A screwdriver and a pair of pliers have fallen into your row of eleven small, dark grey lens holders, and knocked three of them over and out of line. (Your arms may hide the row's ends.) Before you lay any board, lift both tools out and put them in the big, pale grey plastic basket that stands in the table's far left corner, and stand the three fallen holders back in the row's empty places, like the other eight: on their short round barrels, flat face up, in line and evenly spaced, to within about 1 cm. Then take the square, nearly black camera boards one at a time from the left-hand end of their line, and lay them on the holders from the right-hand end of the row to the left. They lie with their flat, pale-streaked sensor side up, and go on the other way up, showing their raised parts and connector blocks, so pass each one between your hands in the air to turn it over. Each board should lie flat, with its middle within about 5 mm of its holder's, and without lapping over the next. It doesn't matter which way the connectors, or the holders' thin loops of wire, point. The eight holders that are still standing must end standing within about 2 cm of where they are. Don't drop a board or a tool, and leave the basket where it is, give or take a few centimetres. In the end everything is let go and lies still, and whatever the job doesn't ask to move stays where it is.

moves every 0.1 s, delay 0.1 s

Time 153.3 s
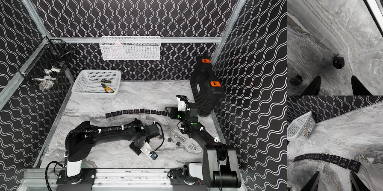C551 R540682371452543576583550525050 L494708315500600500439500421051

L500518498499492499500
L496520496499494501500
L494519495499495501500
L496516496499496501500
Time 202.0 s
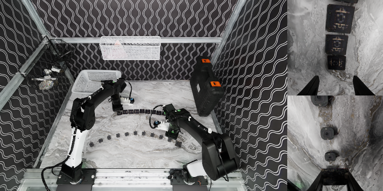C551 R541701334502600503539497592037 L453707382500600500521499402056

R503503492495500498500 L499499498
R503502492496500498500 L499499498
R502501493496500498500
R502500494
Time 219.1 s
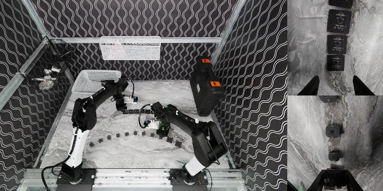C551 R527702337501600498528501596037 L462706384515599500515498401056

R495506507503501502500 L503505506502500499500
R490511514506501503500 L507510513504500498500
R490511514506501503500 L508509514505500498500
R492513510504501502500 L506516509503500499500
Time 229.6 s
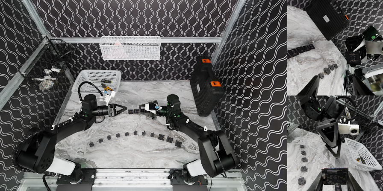C551 R494659353403515517510463592037 L474664358596517522527426438056

R521543489479513477500 L497541522508505527500
R520540489481512476500 L497540522509506528500
R519536489482511476500 L497538520509507528500
R518534488483510475500 L497536518509508528500
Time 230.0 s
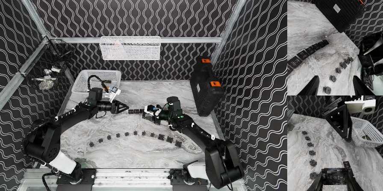C551 R499669351412540525517476596037 L474673366590538519540441430056

R518533485483509475500 L497535517509509528500
R518533485484508475500 L498535515508511528500
R519532485485507474500 L499534515507512528500
R519531485485507474500 L498534514507513528500
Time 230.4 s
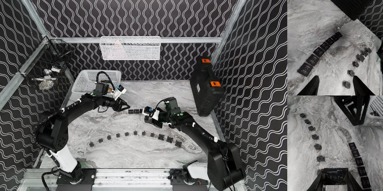C551 R503677348427563525520485597037 L474680373580558516546459421056

R519531486485506474500 L497534513506513528500
R519534486485506473500 L496534512505514528500
R519535485484505472500 L495534512505515528500
R519534485485504472500 L494534511504516527500
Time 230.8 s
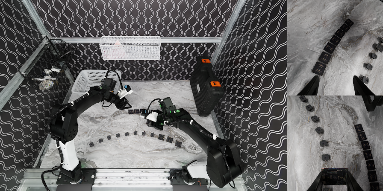C551 R507684345447582520521490597037 L475687380565575513543477412056

R519532486485504472500 L493534510503517527500
R519532486486504472500 L493535508502518527500
R518530487487504473500 L493534505501517526500
R515523489489503480500 L492528499499513520500
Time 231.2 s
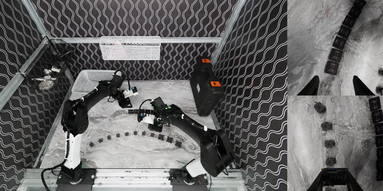C551 R510692343471595511520494598037 L475695386548587509531492405056

R513520491491503482500 L490526495498512518500
R510518493492502484500 L490523494498511516500
R507517493492501485500 L492522496499510514500
R506517493492501487500 L494522495498510513500
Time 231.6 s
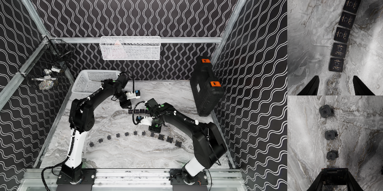C551 R512696342487599507520495598037 L474699386536593506521498402056

R507515493492502489500 L495521495498508511500
R506514493493502491500 L496519496498507509500
R505514493494501492500 L495518495497506508500
R505513493494501492500 L496517496497505508500
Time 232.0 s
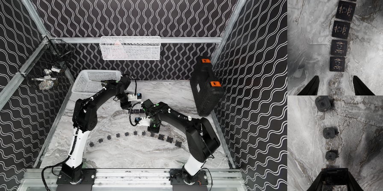C551 R512699342496600504520497598037 L473703386530595504514499401056

R504510493494501494500 L497514496497504506500
R504508493495501496500 L497512495497502505500
R504506493495501497500 L497510495497501504500
R503506492495501498500 L498509496497501503500
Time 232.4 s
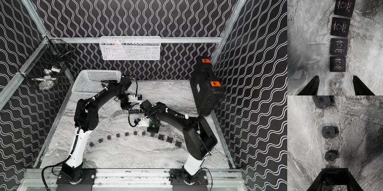C551 R513700342499600504519497598037 L473704386527596503512500401056

R503506492495501498500 L498509495497501503500
R503506492495501498500 L498509495497501503500
R502505493496501498500 L498508496497500502500
R501504494497501499500 L499506497
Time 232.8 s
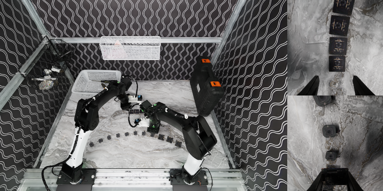C551 R513701342501600502520498598037 L473706385525597502511499401056

R500502496 L499502499
R500501498
hold
hold
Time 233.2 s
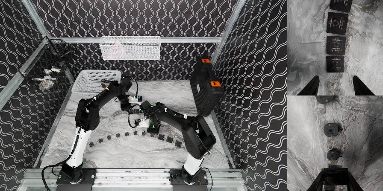C551 R513702341501600501520499598037 L473707385525597500511498401056

hold
hold
R494506505502500502500 L504505507502500499500
R489512511504500504500 L508509513505500498500
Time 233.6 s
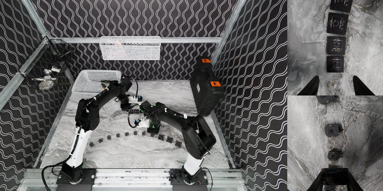C551 R513702341501600500520500598037 L473707385525597500511498401056

R489512511504500504500 L508509513505500498500
R493516506502500502500 L506514508503500499500
R497516501 L504517502501500499500
R499518497500499500500 L503519499499500500500
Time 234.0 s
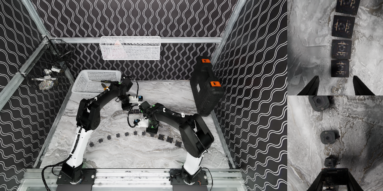C551 R511706343499600502521499598037 L474709388526596504511501401056

R499515497 L502520496
R499513498500499500500 L501519496
R499511500500500500500 L501517495498500501500
R500511499 L501516496
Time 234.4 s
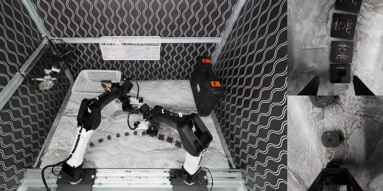C551 R512710341500600500520500598037 L474713387525597502511500401056

R500509499 L501513497
R502508497500500499500 L500513495
R503507496 L498513493498499501500
R502506496 L498511494
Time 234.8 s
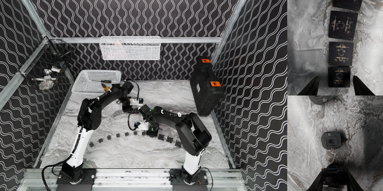C551 R512711341501600499521500598037 L474716386525597501510498401056

R502505498 L500505497
R500502500 L501504498
R500502501 L500504498
L500504498
L500504498
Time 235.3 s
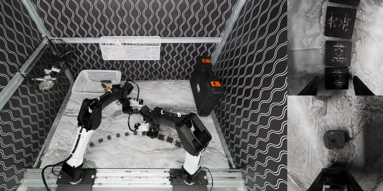C551 R513712340501600499521501598037 L474716385525597501510498401056

L500503498
L500502499
R500499502 L500500500
hold
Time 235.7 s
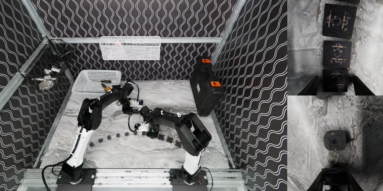C551 R513713340501600499520501598037 L474717385524597500511497401056

hold
hold
hold
R501499501500500500526 L500499500500500500475
R500499501500500500526 L500499500500500500475
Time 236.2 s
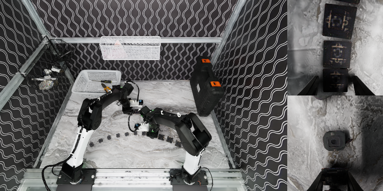C551 R513713340501600499520500598045 L474717385524597501511498401047

R500499500500500500517 L500499498500500500485
L499499498499500500495
L500499498499500500495
L500499498499500500495
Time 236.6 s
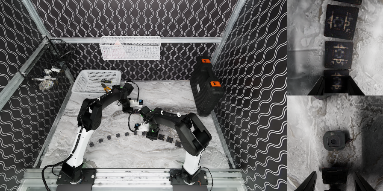C551 R513713340501600499520500598061 L474717385525597501511498401037

R500493500 L498493498499500500505
R500487500 L496486498
R500478501501500502500 L494475498498499498500
R498470502502500506500 L491464498498498496500
R497467503505501513500 L493455498496495489500
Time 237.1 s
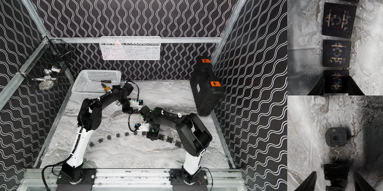C551 R513710339501600500520500598061 L473717383523597497511494401037

R495468502506501518500 L494446502496491481500
R494472502506501522500 L496443501495488476500
R492476502506499524500 L499446495493487474500
R487478504506498525500 L504452487491487473500
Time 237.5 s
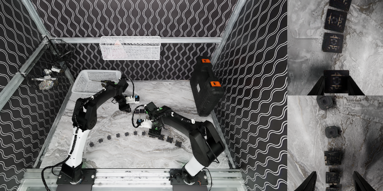C551 R514700340484598507524497597061 L470705382538592495520486403037

R484477507508497527500 L508456484491488472500
R481475510509496528505 L509456485492487472500
R480474510510495528505 L509453488494487471500
R479473512511494528500 L509451491495486470500
